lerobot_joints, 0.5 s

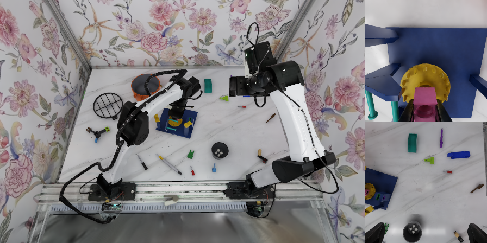R joints 18 84 110 -85 9 15, 303 -234 337, 52 0 -85, 1 -100 1, 94. L joints -43 134 123 -83 -10 -115, 345 31 86, 6 18 -98, 95 -30 1, 24. Camera -159 4 903, 50 -1 -87, -1 -100 0
{"right_j1.pos": 17.9, "right_j2.pos": 84.5, "right_j3.pos": 110.2, "right_j4.pos": -85.2, "right_j5.pos": 9.4, "right_j6.pos": 14.6, "right_grip.pos": 100, "left_j1.pos": -42.6, "left_j2.pos": 133.7, "left_j3.pos": 122.7, "left_j4.pos": -82.9, "left_j5.pos": -9.8, "left_j6.pos": -114.6, "left_grip.pos": 25}

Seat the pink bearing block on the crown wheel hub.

{"right_j1.pos": 17.9, "right_j2.pos": 84.5, "right_j3.pos": 110.2, "right_j4.pos": -85.2, "right_j5.pos": 9.4, "right_j6.pos": 14.6, "right_grip.pos": 100, "left_j1.pos": -42.6, "left_j2.pos": 133.5, "left_j3.pos": 120.7, "left_j4.pos": -80.8, "left_j5.pos": -9.7, "left_j6.pos": -114.6, "left_grip.pos": 0}
